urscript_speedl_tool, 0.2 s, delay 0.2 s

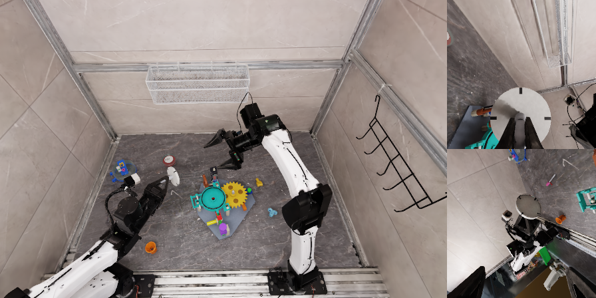R -37 574 441, -88 46 -14, 47 80 -37, 88. L -222 674 407, 36 10 93, 37 -93 -4, 9. Camera 896, -1 77 64, 100 1 0

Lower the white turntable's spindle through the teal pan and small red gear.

speedl(in_tool([0.000, 0.000, 0.000, 0.00, 0.00, 0.00]), a=5) # right
rq_move(9) # right
speedl(in_tool([-0.124, 0.014, 0.100, -0.48, -0.46, -0.91]), a=5) # left
rq_move(255) # left
